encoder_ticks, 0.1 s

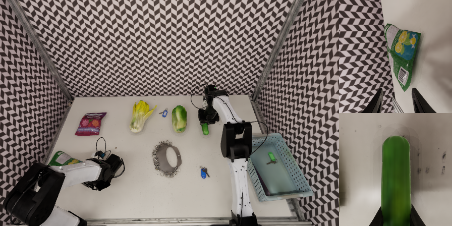R joints 5 143 130 -68 -8 6, 517 -234 33, 13 14 -98, 2 -99 -14, 28. L joints -26 89 34 -45 -64 -14, 228 364 62, 32 84 -44, -12 -42 -90, 43. Camera -109 -48 883, 64 0 -77, -1 -100 -1
2109,3678,3533,1274,1961,2113,28,1751,3060,2434,1538,1318,1891,43

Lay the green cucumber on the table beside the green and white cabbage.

2109,3686,3519,1318,1975,2116,15,1738,3082,2409,1569,1264,1904,42
